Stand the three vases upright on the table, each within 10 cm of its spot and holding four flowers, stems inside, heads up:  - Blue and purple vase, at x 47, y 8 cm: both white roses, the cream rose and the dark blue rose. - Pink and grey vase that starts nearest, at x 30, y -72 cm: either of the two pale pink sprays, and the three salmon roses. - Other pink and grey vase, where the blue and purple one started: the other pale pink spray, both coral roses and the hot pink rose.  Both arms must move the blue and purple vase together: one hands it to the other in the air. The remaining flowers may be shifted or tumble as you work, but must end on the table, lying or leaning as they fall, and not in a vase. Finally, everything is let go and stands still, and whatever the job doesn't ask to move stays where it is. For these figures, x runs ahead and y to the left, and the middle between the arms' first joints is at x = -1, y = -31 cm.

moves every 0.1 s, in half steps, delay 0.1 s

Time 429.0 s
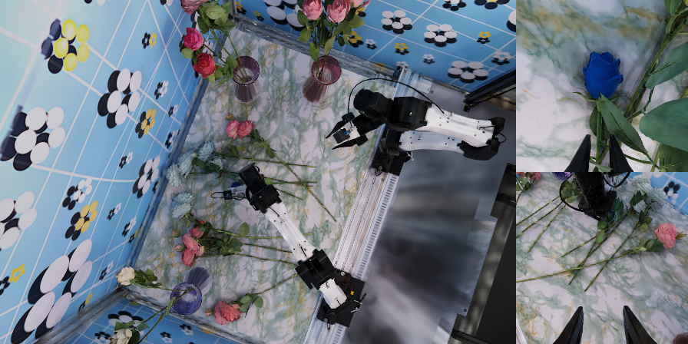C586 R560746290435566463449498586036 L496791256479597515484481597017

L496532497
L496526497
L496528497
L497528499
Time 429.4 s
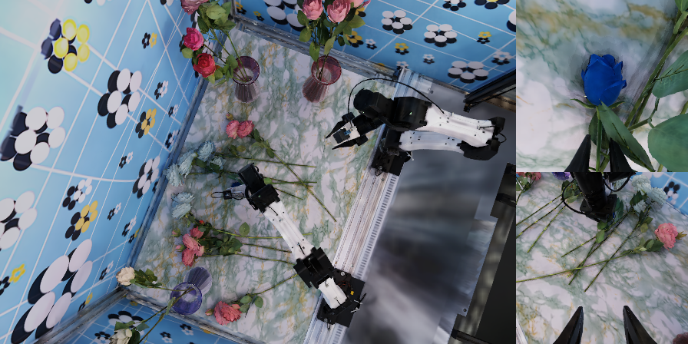C586 R560746290435566463449498586036 L495794256479596515484481597017

L499524498
L501520497
L503516496
L503514496
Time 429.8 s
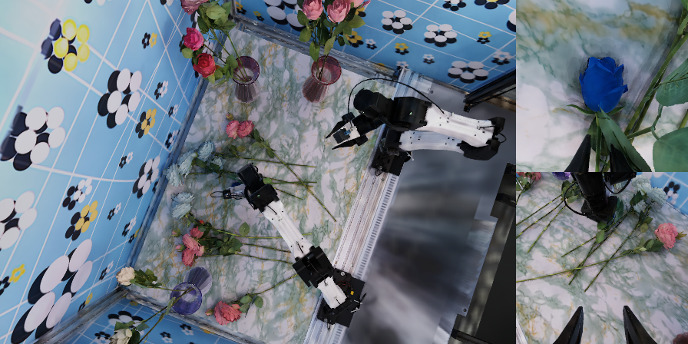C586 R560746290435566463449498586036 L495795257478596515484481597017

L503514496
L503512496
L501508497
L501506497
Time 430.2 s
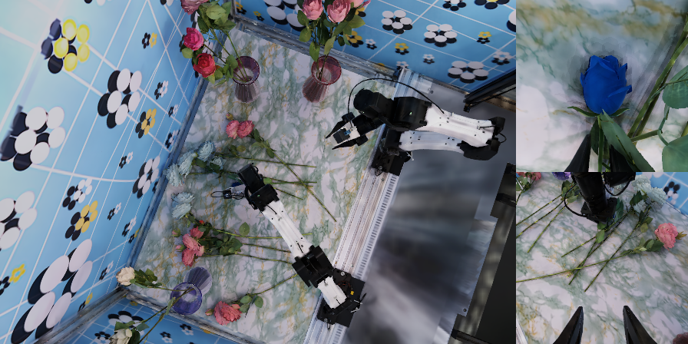C586 R560746290435566463449498586036 L495797256479597515485482597017

hold
hold
hold
hold
